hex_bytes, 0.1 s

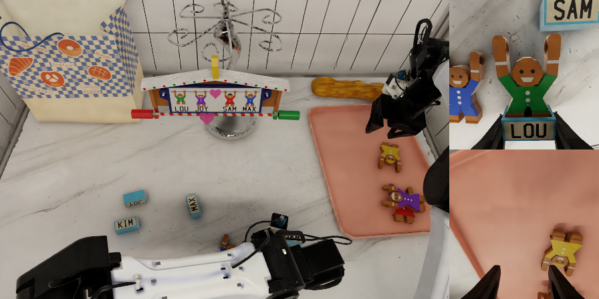R 383 634 480, -15 98 9, 97 17 -18, 53. L 85 674 144, 6 98 20, 97 0 -26, 48. Camera 714, 1 83 56, 100 -1 0

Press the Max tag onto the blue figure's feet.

8158178117DD7FD8086B17FC80081E800800800F89
